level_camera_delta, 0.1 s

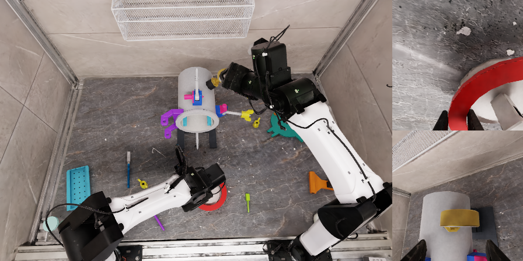R 106 517 435, -39 61 69, 84 54 0, 63. L -2 798 138, 3 100 2, 87 -3 49, 18. Camera 838, 0 89 45, 100 0 0

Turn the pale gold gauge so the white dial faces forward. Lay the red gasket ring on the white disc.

R518471483502498495501 L497511499498500503487
